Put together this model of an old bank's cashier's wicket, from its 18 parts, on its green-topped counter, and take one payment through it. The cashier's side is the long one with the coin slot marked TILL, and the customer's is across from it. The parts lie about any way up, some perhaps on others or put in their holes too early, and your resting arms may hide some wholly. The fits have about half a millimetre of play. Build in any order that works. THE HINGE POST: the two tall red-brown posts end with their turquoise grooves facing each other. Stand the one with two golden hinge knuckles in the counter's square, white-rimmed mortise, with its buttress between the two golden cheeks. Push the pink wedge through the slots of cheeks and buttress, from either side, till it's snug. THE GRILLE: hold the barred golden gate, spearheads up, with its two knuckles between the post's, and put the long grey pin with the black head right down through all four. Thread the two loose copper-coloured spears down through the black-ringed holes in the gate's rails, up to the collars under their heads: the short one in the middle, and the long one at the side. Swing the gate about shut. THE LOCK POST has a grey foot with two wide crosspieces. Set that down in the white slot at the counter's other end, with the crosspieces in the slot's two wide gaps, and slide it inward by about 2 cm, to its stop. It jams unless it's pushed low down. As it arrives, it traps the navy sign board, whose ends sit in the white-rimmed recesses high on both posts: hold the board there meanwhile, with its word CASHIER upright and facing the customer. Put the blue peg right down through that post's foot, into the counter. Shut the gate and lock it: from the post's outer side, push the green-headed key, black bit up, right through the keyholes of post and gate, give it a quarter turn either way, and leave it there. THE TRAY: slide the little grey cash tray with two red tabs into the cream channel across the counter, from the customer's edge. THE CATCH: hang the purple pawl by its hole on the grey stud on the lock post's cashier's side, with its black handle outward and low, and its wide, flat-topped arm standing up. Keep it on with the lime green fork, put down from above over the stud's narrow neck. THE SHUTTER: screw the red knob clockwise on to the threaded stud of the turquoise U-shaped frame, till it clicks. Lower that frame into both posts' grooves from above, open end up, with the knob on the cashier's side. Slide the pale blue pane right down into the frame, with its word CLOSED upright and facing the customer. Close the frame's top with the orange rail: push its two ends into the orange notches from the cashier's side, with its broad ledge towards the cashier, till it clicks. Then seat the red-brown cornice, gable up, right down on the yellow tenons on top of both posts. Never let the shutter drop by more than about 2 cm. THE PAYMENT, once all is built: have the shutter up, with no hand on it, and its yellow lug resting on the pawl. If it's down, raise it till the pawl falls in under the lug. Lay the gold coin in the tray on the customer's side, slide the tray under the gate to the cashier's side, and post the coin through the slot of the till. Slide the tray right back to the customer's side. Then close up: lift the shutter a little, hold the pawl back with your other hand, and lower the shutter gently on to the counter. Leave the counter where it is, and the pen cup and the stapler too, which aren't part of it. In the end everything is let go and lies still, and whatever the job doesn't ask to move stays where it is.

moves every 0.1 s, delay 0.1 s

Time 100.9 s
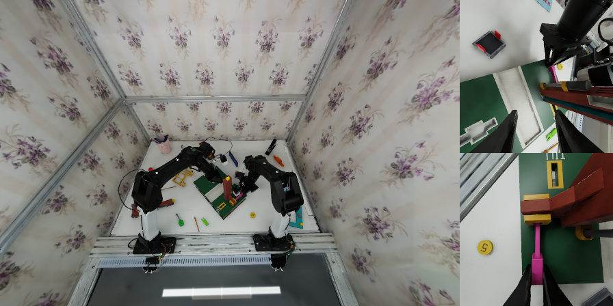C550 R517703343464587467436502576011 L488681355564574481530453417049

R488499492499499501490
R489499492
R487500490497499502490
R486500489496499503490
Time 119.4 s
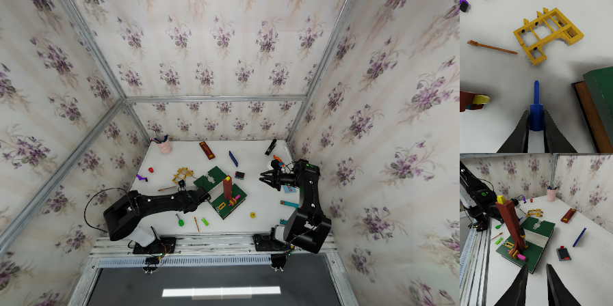C550 R537657347411534530534506594022 L436711346464572560585499552016

hold
hold
hold
R498503499491501500500 L500506500
R496506498483502501500 L500511500
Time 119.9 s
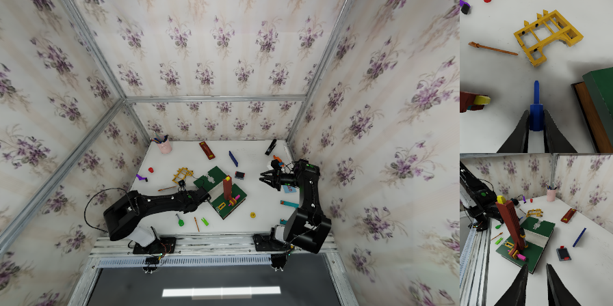C550 R537657347411534530534507594022 L436711346464572560585499552016

R495509498477503501500 L500514500
R494512497472504502500 L501512501
R493513497470504502500 L503509502500499498490
R493513497468505502500 L503507502
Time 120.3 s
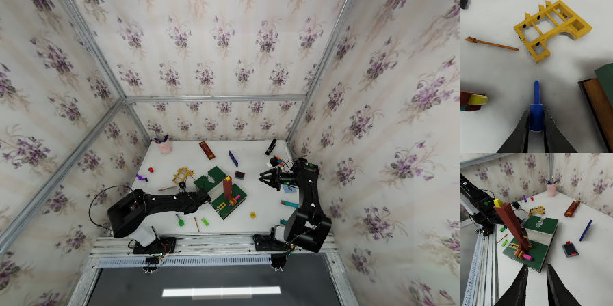C550 R537658347411537527537523590022 L435715345463572559585501552016

R493512498468505501500 L503505502
R493511498468506501500 L502503501
R492511498468506501500 L502501501500499498528
R492510498468506501500 L501501500500499499528
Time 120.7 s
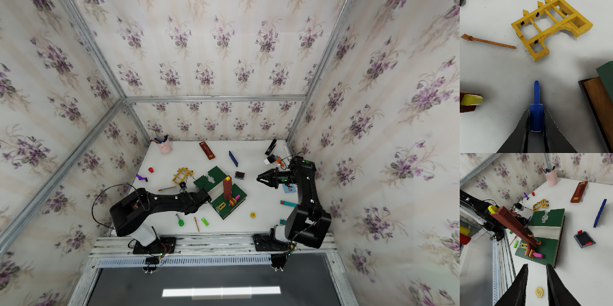C550 R534660346412542521541546579022 L436716346463572559585501552019

R491510499469506501500 L501501500500499499522
R491509500469506501500
R491509500469506500500 L505492493
R491508500469507500500 L510483487
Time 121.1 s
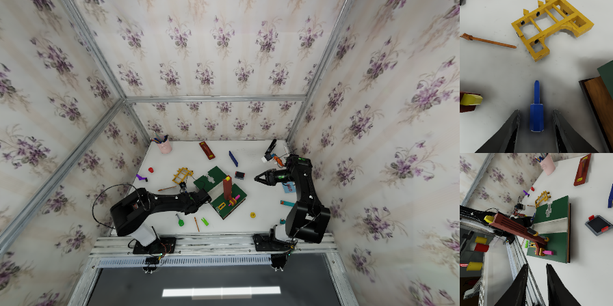C550 R531661346412545513544569558022 L436717345463572559585501553043

R490509500469507500500 L512475483499499498500
R490509499469507500500 L512468484499497497500
R490508500469507499500 L503466496492494496500
R490508501469507499500 L494469506485492496500
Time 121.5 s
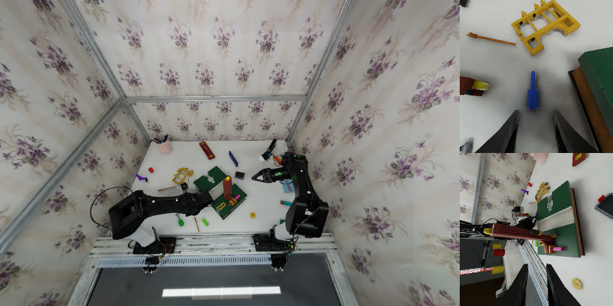C550 R529662346412546508546581538022 L440711342465573559586500552043

R490508501470507499500 L489474514479490493500
R490508501470507499500 L486478514476491491500
R490508501470508498500 L487483512475493489500
R490508501470508498500 L489489510474494488500
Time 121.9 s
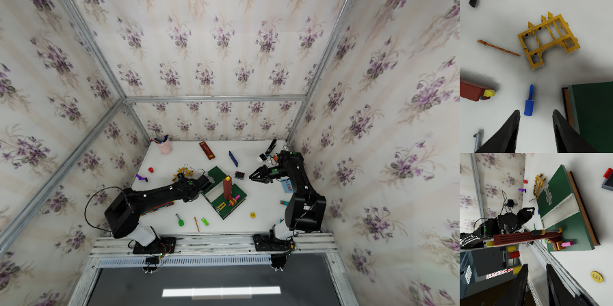C550 R525663347412547500547588508022 L437700350465584542577499564043

R490508501470508497500 L488493510475494486500
R490509501470508497500 L488494511476494483500
R490509501470508497500 L487494512478494481488
R490509500470508496500 L487493514480495479488
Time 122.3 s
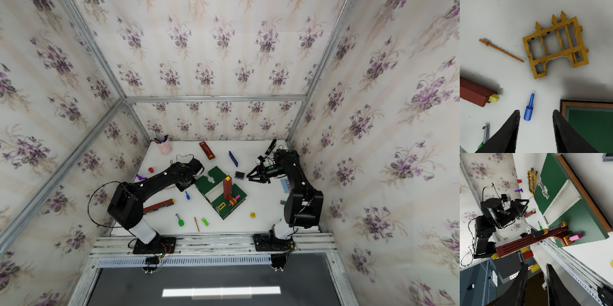C550 R523664347412547496547587485022 L432698357473593524570502571040

R490509501470508496500 L485495514482495478493
R491509501470507496500 L483496514484495476500
R491509501470507495500 L480498513486495475500
R491509500470508495500 L479499513488496475500
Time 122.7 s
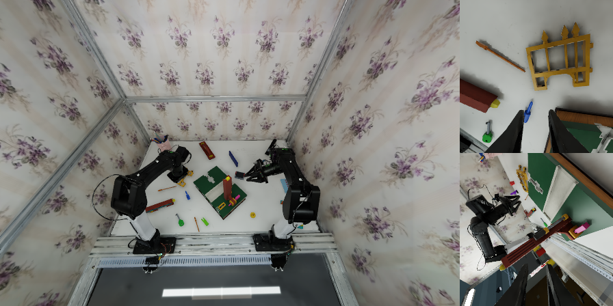C550 R520665348412547490547577456022 L422696366492599506560500580031

R490509499471508495500 L478501511491496474500
R491510498470508494500 L477502511493496474500
R491510500470508494500 L475505509495496474500
R491510500470508494500 L474506509497496474500
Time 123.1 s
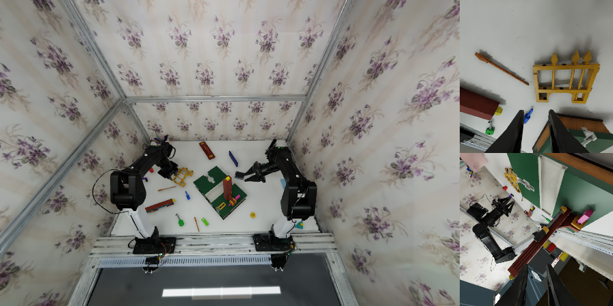C550 R517666349413547485545561434022 L409699370512599499552495586031

R491510499470508493500 L490513505499499480500
R490510498471507493500 L506517503501501485500
R493509498478505494500 L515511503502503490500
R493509497477505494500 L515506503502503492500
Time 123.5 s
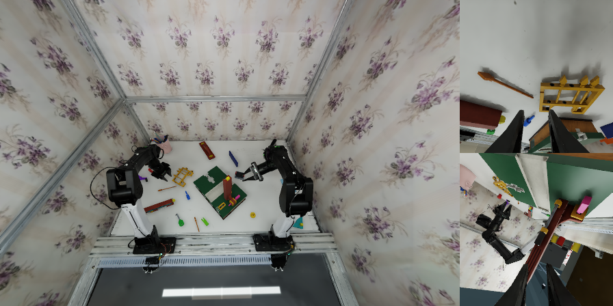C550 R514667349414547480541541419022 L404704370524597497547490588031

R492510497476506493500 L511501504502502494500
R490511497473506492500 L508500502501501495500
R489512497471506492500 L508500501501501495500
R488513497472506492500 L508500500500501495500
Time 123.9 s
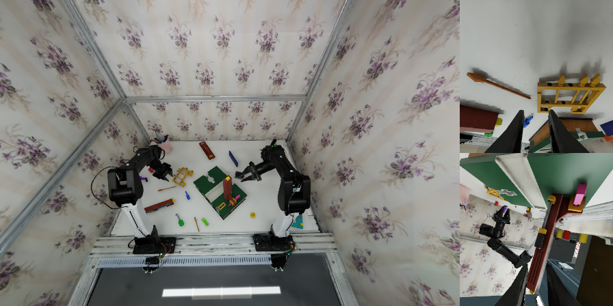C550 R513668349415547477538524411022 L405704371526597499548489587031

R488513495475505492500 L507500500500501496500
R490510494481503494500 L505500500500501497500
R491509495487502496500 L503500499
R492510496492501497500
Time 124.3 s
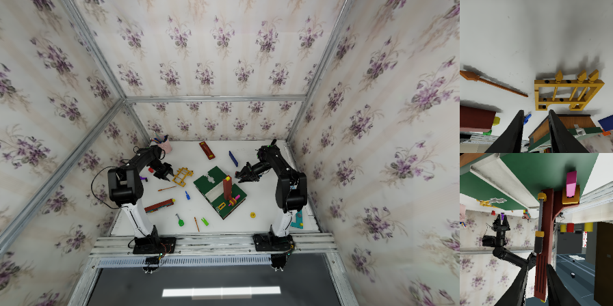C550 R510670348416547472534504406022 L407704371529596499548486587031

R490511496494500498500
R489512495495500498500
R489512494496500499500
R492510495497500499500
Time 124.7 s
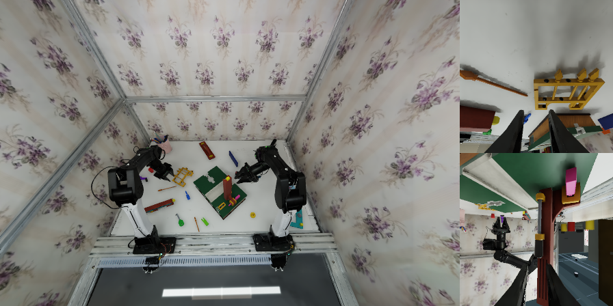C550 R507671347417547470534500406022 L407704371530595499548486586031

R494507496
R496504497
R497503495
R497503494
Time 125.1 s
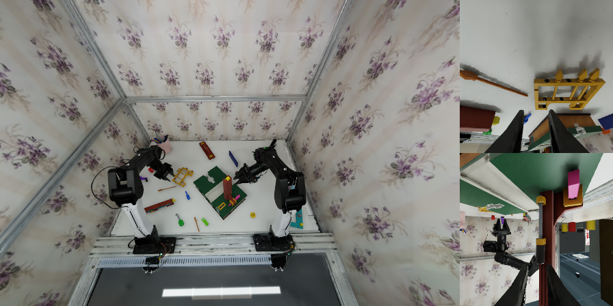C550 R506673348417548471533499406022 L407704371530595499548486586031

R497503494
R498502495
R499500497
hold
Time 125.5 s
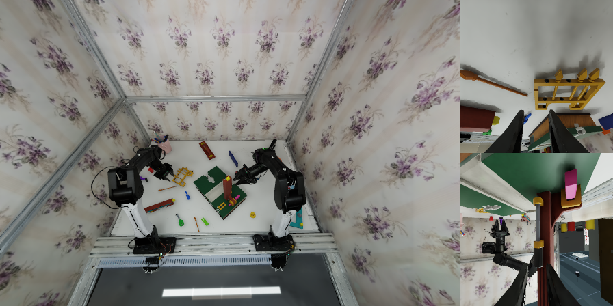C550 R506674347417547469534498406022 L407704371530595499548486586031

hold
hold
hold
hold
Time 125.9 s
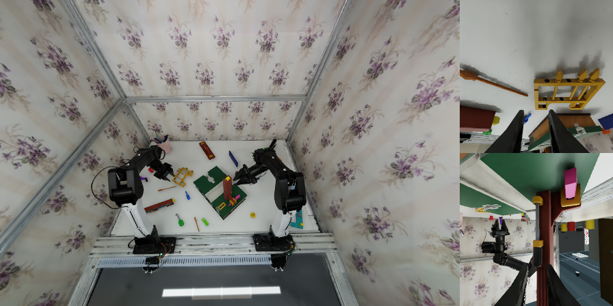C550 R506674346417547470534498406022 L407704371530595499548486586031

L503508500500499500500
L506517499499498500500
L509523500
L510525504
L508523507
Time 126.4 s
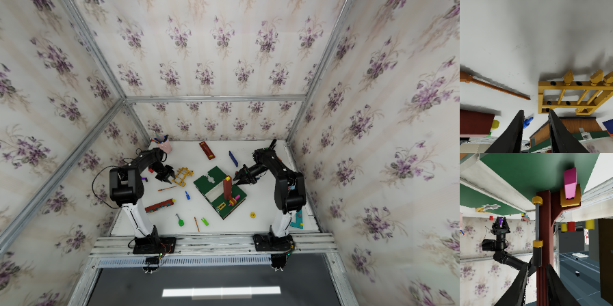C550 R506674346417547469534498406022 L409710369530595496548488587031

L505520507502498501500
L503515508503498501500
L503512507502498501500
L502508507
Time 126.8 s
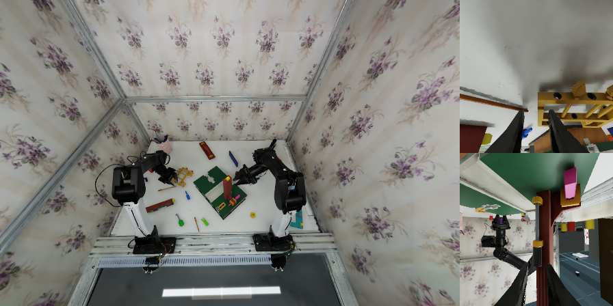C550 R506674346417547469534498406022 L411715369530595497548488587031

L501506506
L501504504
L501503503
L501503503501499500469
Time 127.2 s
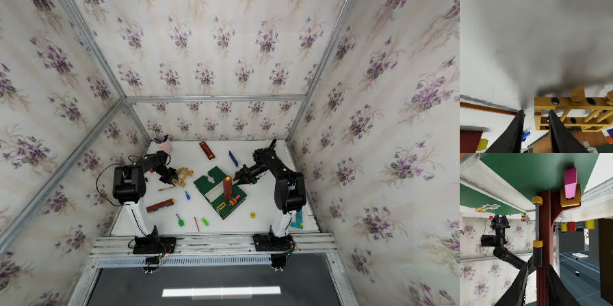C550 R506674346417547469534498406022 L411716370530595498548487587031

L501502502500499500469
L500502501500499500489
L500502501500499500494
L500502501500500500494
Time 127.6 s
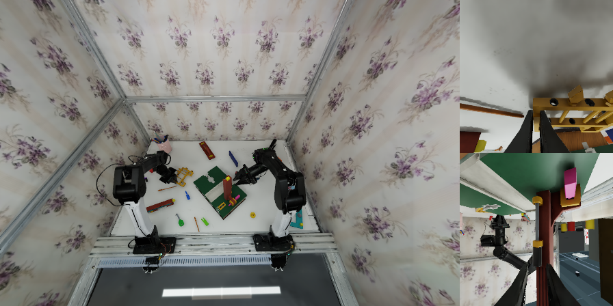C550 R506674346417547469534498406022 L411716371530596499547487587007

L500502500500500500494
L500493500
L500484500
L500475500
L500467500
L500470501
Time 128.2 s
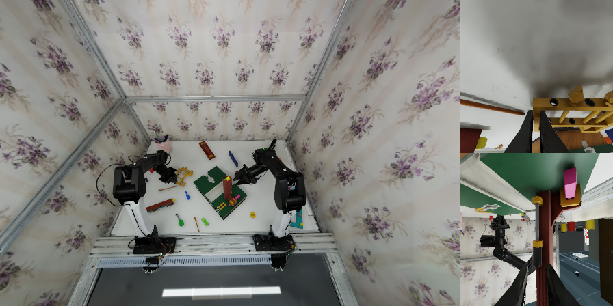C550 R506674346417547469534498406022 L411715371529596497547488588007

L500476500
L500480498
L500481500
L500481501503500500494
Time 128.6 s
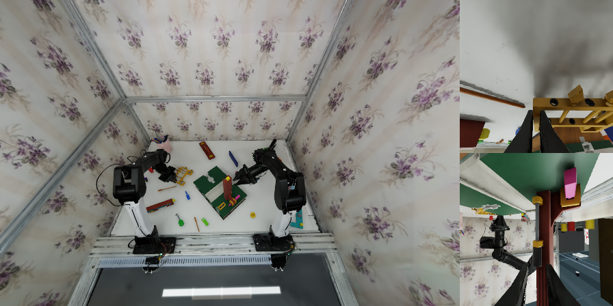C550 R506674346417547469534498406022 L411713370529596496546490588007

L500481502503500500493
L500482503504500500494
L500485503504500500493
L500492502
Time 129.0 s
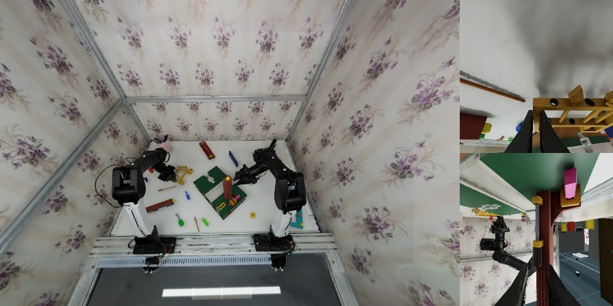C550 R506674346417547469534498406022 L411709371529596497546488588007

hold
L500502500
L500503500
L500503500
L500503500
L500502500
L500502500
L500502500
L500502500
L500502500
R496502499 L500502500
R493504498 L500502500
R491505497 L500502500
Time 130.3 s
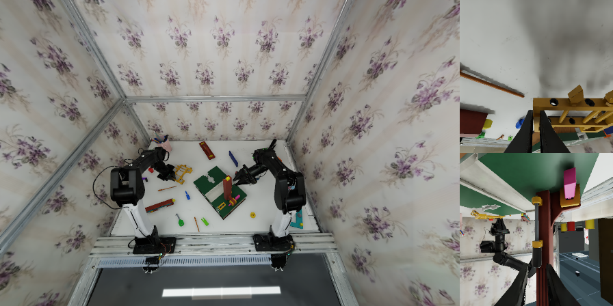C550 R505674346418547469534497406022 L411707371529596499546487588007

R491503499 L500502500
R494500501 L500502500
R494499502503501502500 L500502500
R494499502503501502500 L501502500
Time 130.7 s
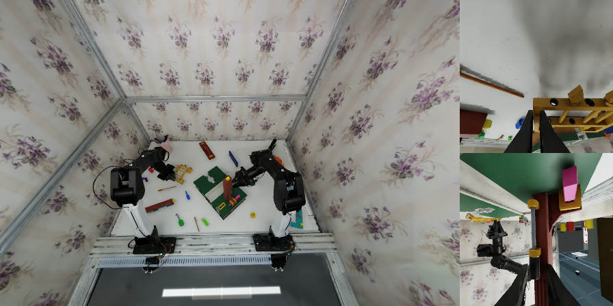C550 R503676344418547468534496406022 L411707371529596499546487588008

R493499501 L501502500
R494499502 L501502499
R495498502
R495498502
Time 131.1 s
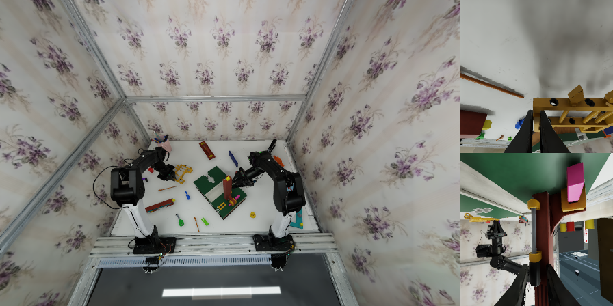C550 R501677344418547468534496406022 L411708371529596499546487588008

R496498502
R497497502
R498496502502500501478
R499496502502500501478
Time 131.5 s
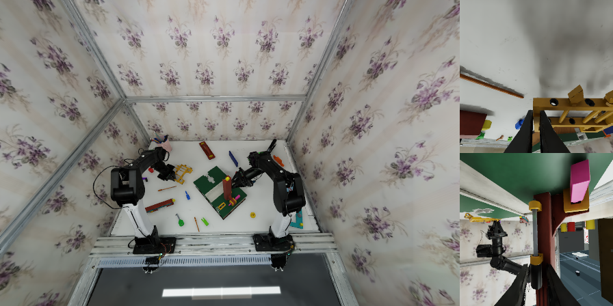C550 R501678344418547468534496406018 L411708371529596499546487588008

R499496501502500501487
R499496501502500501487
R499496501501500500487
R499497501
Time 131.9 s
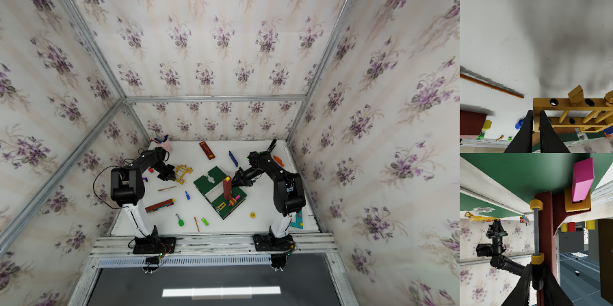C550 R500677344417547469534497406014 L411708371529596499546487588008

R500498501
R500498501
R500498501
hold
hold
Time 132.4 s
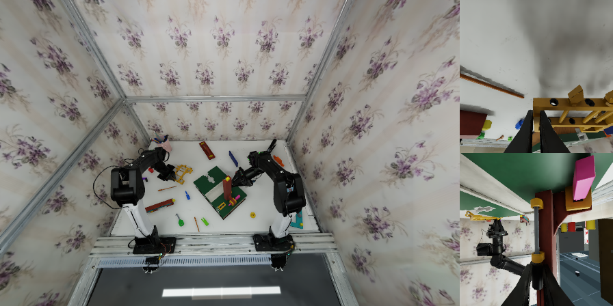C550 R500677344417547469534498406014 L411708371529596499546487588008

hold
hold
hold
R500495500 L508490506505507501493
R500489500 L517479512510514501493
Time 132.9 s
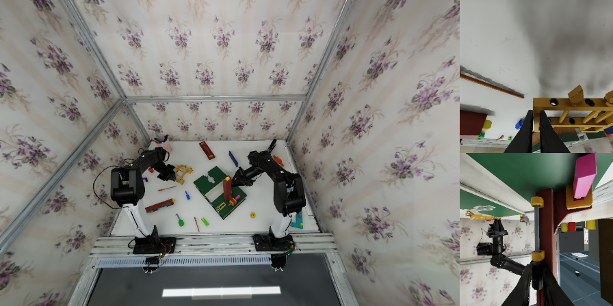C550 R500676344417547469534497406014 L411708371529596499547487587008

R500485500 L525471517514519502493
R500483499 L528462521518522502493
R500482499 L528459521520522503493
R501481499 L526457519521522503493
